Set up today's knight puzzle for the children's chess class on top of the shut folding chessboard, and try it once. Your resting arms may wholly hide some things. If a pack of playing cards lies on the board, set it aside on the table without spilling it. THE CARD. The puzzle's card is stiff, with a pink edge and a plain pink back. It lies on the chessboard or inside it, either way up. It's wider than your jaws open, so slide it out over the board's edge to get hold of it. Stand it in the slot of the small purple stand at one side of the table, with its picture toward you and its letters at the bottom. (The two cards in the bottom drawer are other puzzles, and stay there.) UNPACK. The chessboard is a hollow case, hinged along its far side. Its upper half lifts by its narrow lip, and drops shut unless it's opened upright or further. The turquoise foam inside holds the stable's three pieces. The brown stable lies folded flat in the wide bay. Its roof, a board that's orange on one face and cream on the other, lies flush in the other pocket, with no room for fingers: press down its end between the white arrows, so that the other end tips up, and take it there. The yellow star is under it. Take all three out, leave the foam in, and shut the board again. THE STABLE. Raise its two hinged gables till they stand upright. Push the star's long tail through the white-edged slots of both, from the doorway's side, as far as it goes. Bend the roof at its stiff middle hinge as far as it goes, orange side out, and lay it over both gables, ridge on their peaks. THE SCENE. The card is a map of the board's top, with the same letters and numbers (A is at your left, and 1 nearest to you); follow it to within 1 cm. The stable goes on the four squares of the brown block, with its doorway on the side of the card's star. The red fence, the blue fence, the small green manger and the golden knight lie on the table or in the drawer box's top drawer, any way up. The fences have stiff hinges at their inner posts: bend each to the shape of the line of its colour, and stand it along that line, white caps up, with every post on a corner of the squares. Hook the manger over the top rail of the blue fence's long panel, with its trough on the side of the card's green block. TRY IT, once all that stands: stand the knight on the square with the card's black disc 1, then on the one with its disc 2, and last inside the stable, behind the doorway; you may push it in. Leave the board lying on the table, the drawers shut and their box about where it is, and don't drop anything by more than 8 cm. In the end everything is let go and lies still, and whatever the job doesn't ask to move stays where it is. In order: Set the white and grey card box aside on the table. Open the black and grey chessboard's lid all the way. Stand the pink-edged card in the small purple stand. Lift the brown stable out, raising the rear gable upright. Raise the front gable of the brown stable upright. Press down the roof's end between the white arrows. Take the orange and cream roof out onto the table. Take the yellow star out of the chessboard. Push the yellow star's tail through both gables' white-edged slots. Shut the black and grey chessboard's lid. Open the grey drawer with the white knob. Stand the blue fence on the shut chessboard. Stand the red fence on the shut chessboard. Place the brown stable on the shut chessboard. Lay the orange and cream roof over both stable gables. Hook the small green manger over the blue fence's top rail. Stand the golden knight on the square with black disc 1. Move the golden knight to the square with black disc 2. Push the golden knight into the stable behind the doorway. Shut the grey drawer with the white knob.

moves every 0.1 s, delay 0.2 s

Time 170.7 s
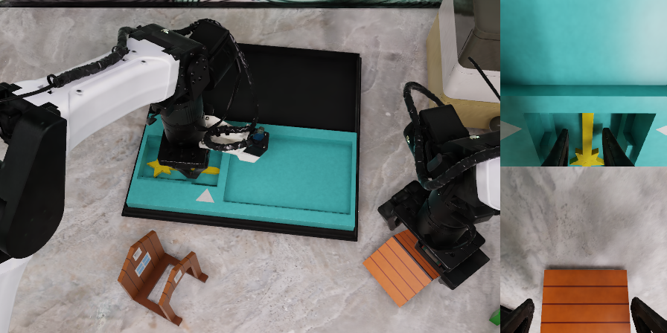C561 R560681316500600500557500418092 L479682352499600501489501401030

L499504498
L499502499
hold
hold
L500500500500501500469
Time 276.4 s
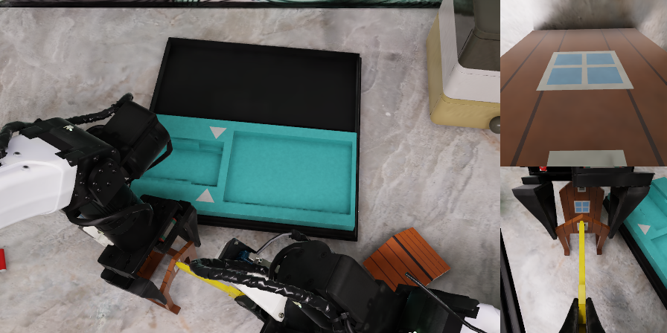C561 R497661295434568533546501589006 L478670305542588478546501589079

R503506499 L502501495
R503504499 L502501495
R504503498 L502501495
R504503498 L502501495
R504503498 L502501495
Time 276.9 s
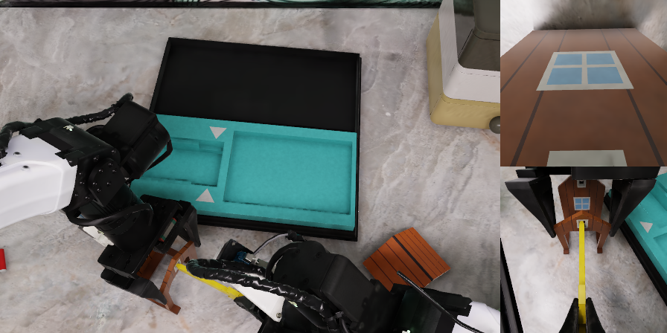C561 R497662295435568533546501589006 L478670305542588478546501589079

R504503498 L502501495
R504503498 L502501495
R504503499 L502501495
R504503499 L502501495
R504503499 L502501495
R504503498 L502501495
R503503498 L502501495
R503504499 L502501495
R503504498 L502501495
R502504498 L502501495
R502505499 L502501495
R502505499 L502501495
R501505499 L502501495
R501505499 L502501495
R500505500 L502501495
R500505500 L502501495
R499505500 L503501495
R498505500 L502501495
R497505501 L502501495
R497505501 L502501495
R496504501 L502501495
R495503502 L502501495
R494502502 L502501495
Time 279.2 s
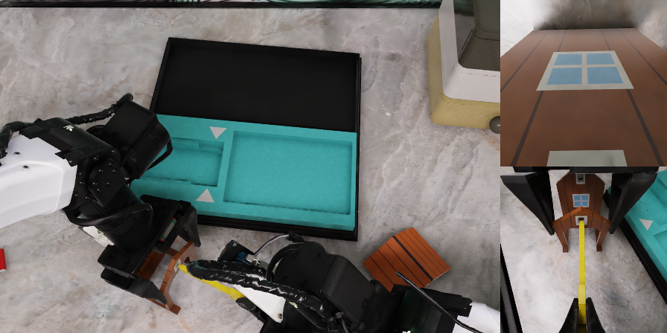C561 R498663295436569533547501588006 L478670305542588478546501589079

R494501503 L502501495
R494499503 L502501495
R493498503 L503501495
R493498503 L502501495
R493498503 L502501495
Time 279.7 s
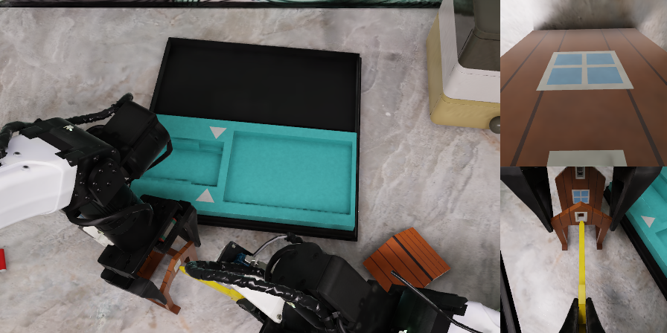C561 R498664295437570533547501588006 L478670305542588478546501589079

R494497502 L502501495
R495495502 L502501495
R495494502 L502501495
R495494502 L502501495
R495494502 L502501495
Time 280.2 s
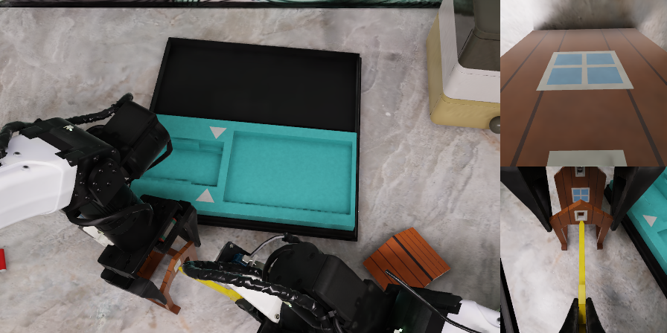C561 R497665295437571533547501588006 L478670305542588478546501589079

R495495502 L502501495
R495495502 L502501495
R496495502 L502501495
R496495502 L502501495
R495494502 L502501495
R495494502 L502501495
R495493502501500503495 L503501495
R496493502501500503495 L502501495
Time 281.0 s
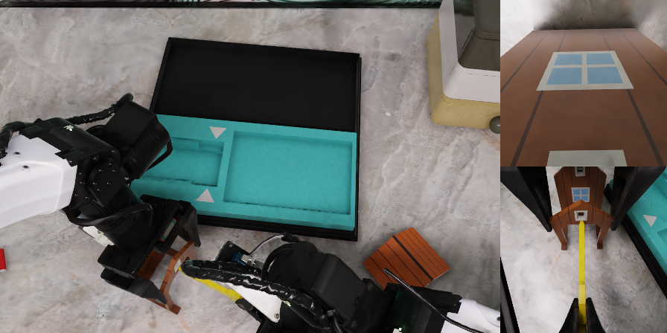C561 R497665295437571532547501588006 L478670305542588478546501589079

R496492502502500503495 L502501495
R496492502502500503495 L502501495
R495491502502500504495 L502501495
R495491502502500504495 L502501495
R495491502502500504495 L502501495
R495491502502500504495 L502501495
R495491502502500504495 L502501495
R495491502502500504495 L502501495
R495491502502500504495 L502501495
R495491502502500504495 L502501495
R496491502502500504495 L502501495
R496492502502500504495 L502501495
R496492502502500503495 L502501495
R496492502502500503495 L502501495
R496492502501500503495 L502501495
R496492502501500503495 L502501495
R496493502501500503495 L502501495
R496493502501500503495 L503501495
R496493502501500503495 L502501495
R496493502502500503495 L502501495
R496493502502500503495 L502501495
R496493502501500503495 L502501495
R496493501501500503495 L503501495
R496493501501499503495 L503501495
R496494502501500503495 L503501495
R496494502 L503501495
R496495502 L502501495
R496495502 L503501495
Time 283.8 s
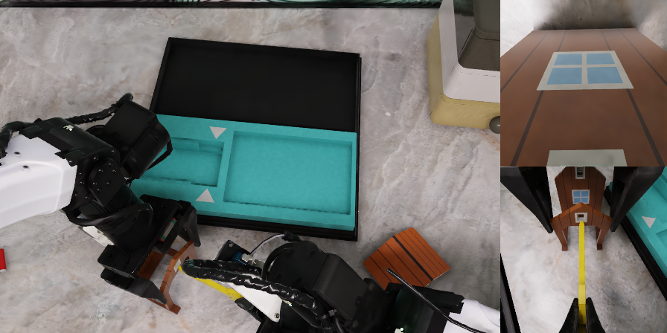C561 R497664295437570533547501588006 L478670305541588478546501589079

R496495502 L503501495
R496495502 L503501495
R497495502 L503501495
R497495502 L503501495
R497495502 L503501495
R497495502 L503501495
R497495502 L503501495
R497496502 L503501495
R497496502 L503501495
R497495502 L503501495
R497495502 L503500495
R496494502 L503501495
R496494502 L503501495
R496494502502500503495 L503500495
R496494502502500503495 L503501495
R496494502501500503495 L503501495
R496494502 L503501495
R496494502 L503501495
R497495502 L503501495
R497494502 L503501495
R497495502 L503501495
R497495502 L503501495
R497495502 L503501495
R497495502 L503501495
R497496502 L503501495
R497496502 L503501495
R497496502 L503501495
R497496502 L503501495
R496495502 L503501495
R496494502502500503495 L503501495
R495494503502499503495 L503501495
R495493503502499503495 L503501495
R495493503502499503495 L503501495
R495493503502499503495 L503501495
R495493503502499503495 L503501495
R495493503502499503495 L503501495
R495493503502499503495 L503501495
R495493503502499503495 L503501495
R495493503502499503495 L503501495
R495493503502499503495 L503501495
R495493503502499503495 L503501495
R495493503502500503495 L503501495
R494493503502500503495 L503501495
R495493503502500503495 L503501495
R495493503502500503495 L503500495
R495493503502500503495 L503501495
R495493503502499503495 L503501494
R495493503502499503495 L503501494
R495492503502499503495 L503501495
R494492503503499504495 L503500495
R494492503503499504495 L503501495
R494491503503499504495 L503501494
R495491503503499504495 L503501494
R498496501 L503501494
R498496501 L503501494
R498496501 L503501494
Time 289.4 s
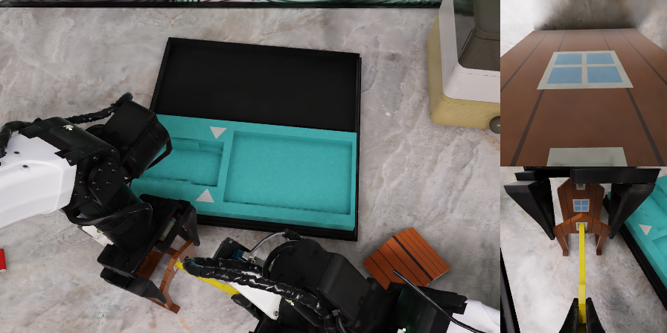C561 R496662296435568534546500589006 L478670305541588478546501589079

R498496501 L503501494
R498496501 L503501494
R498496501 L503500494
R498496500 L503501494
R498496500 L503501494
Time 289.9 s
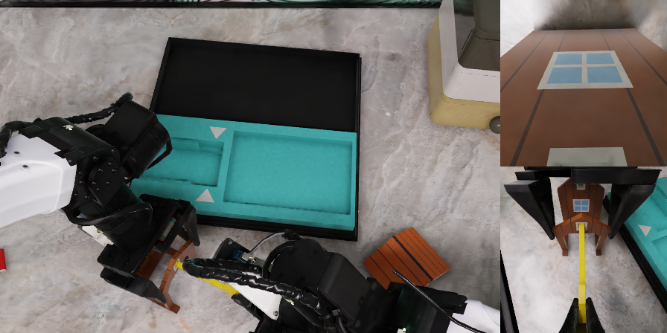C561 R496662296435568534546500589006 L478670305541588478546501589079

R498496500 L503501494
R498496500 L503501494
R498496500 L503501494
R498496501 L503501494
R498497501 L503500494
R497497501 L503501494
R496498501500500501495 L503501494
R495499502 L503501494
R494499503499500500495 L503501494
R493500504 L503501494
R492500504 L503501494
R491501504 L503501494
R490502505 L503501494
R489502505499499499495 L503501494
R489502506 L503501494
R489503505 L503501494
R489503505 L503501494
R490504505499499498495 L503501494
R491504505 L503501494
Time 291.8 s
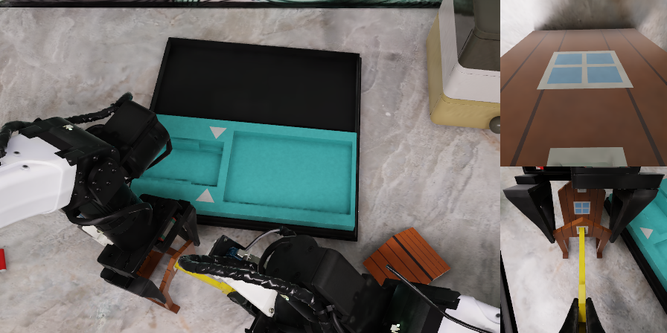C561 R495662297434568533545500589006 L478670305541588478546501589079

R491505505498499497495 L503501494
R491505504498499497495 L503501494
R492505503498499497495 L503501494
R495506502498499497495 L503501494
R496506502499499497495 L503501494
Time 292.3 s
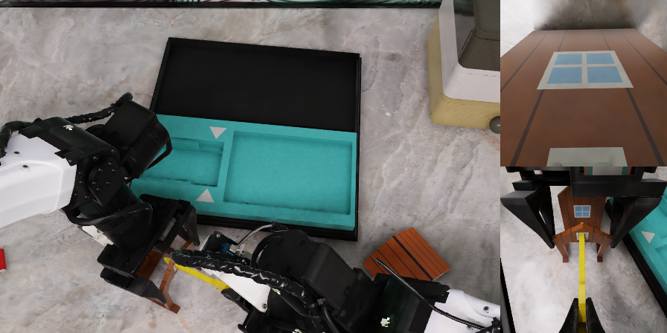C561 R493662298434568533545500589006 L478670305541588478546501589079

R496506502499499497495 L503501494
R496506502499499497495 L503501494
R497505501 L503501494
R500505500 L504501494
R502505499 L503501494
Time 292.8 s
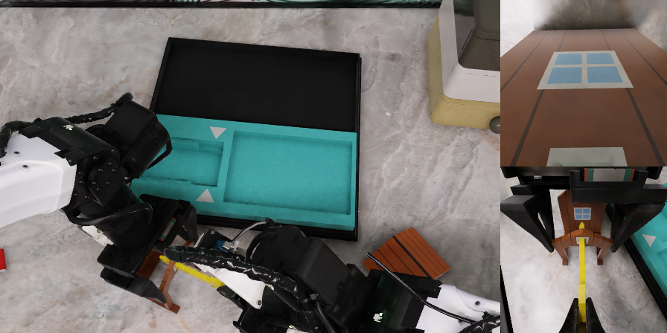C561 R491662299434568532544500590006 L478670305541588478546501589079

R503505499 L503501494
R503505498 L503501494
R503505498 L503501494
R503505498 L503501494
R503505498 L503501494
R503505498 L503501494
R503505499 L503501494
R500505500 L503501495
R496505502 L503501495
R493505503 L503501495
R493505503 L502501496
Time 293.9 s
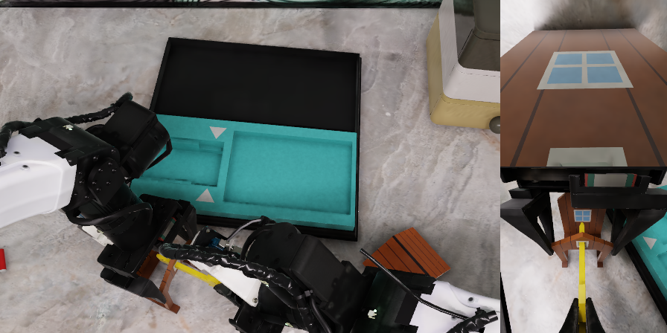C561 R490662299434568532544500590006 L478670305541588478546501589079

R493505503 L502500496
R493505503 L502500496
R492505504 L502501497
R492505504 L501500497
R494505503 L501500498
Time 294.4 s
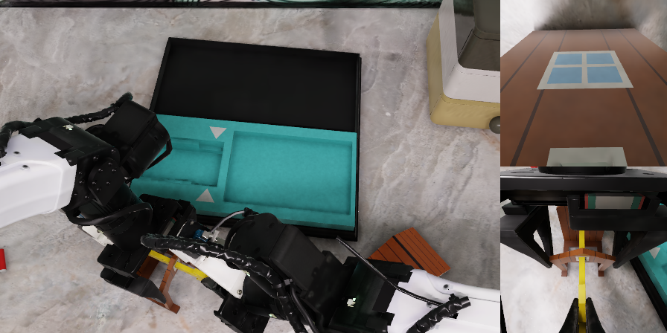C561 R486662301435569531544501590006 L478670305541588478546501589079

R495505502 L501500498
R496505502 L502500497
R496504502 L502500497
R497505501 L502501496
R497504501 L502500497
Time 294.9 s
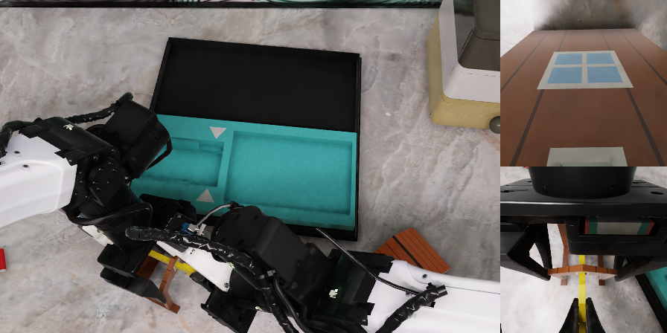C561 R483662303434569531544501590006 L478670305541588478546501589079

R497504501 L502500497
R497504501 L502500497
R497504501 L502500497
R498504500 L502500497
R499504500 L502500497
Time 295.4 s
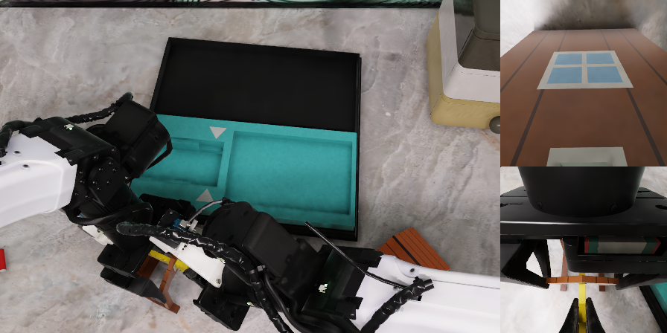C561 R481663304434569531544501590006 L478670305541588478546501589079

R499504499 L503501496
R499504499 L503500496
R500504499 L503500496
R500504499 L502500497
R500504499 L502500497
R500504499 L502500497
R501504498 L503501496
R501504498 L503500496
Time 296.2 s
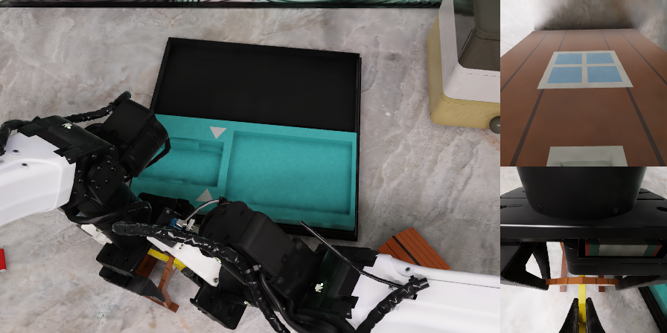C561 R480663305435569532544500590006 L477670306541589478546501589079

R501504498 L503500496
R501504498 L503500496
R501504498 L503501496
R501504498 L503500496
R501504498 L503500496499501498515
R501503499 L503500496499501498515
R501503499 L503500496499501498513
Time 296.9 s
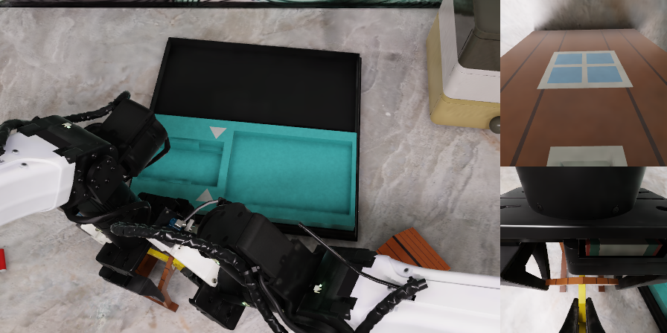C561 R480663305435569533545500589006 L477670306541589478545501589079

R507507498498500497495 L506495493497501495500
R510509498498501496495 L508492493497501494500
R510509498498501496495 L508492493497501494500
R510509498498501496495 L503491496497501495500
R510509498498501496495 L496491500498501496500
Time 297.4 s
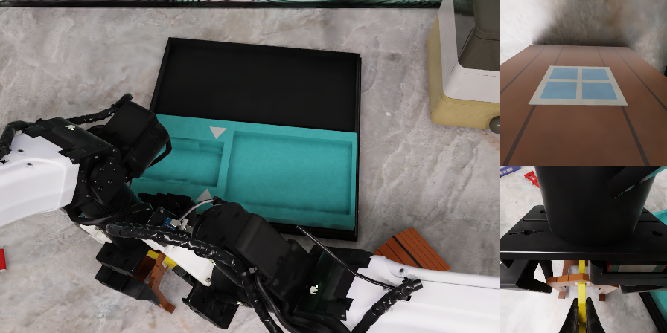C561 R478661305433566533544500590006 L476672307539590479545501589091

R509508499498501497495 L484490507
R508507499498501497495 L474489513
R506505498 L468487519
R504502499 L467486520
R504502499 L468486519501501499500
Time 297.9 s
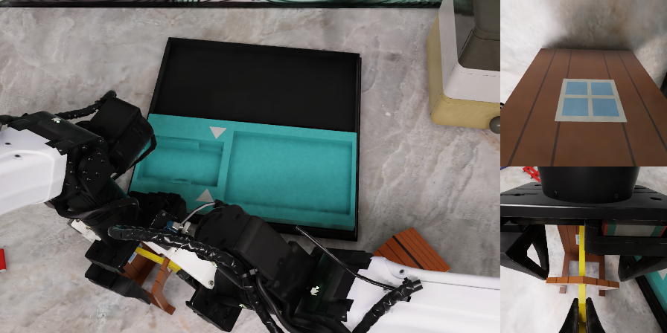C561 R479663304434568532544500590006 L471671309541588477545502589091

R504502499 L467488517
R503502500 L468492514
R502502500 L471494512
R501502500 L477496508
R501502500 L482497506
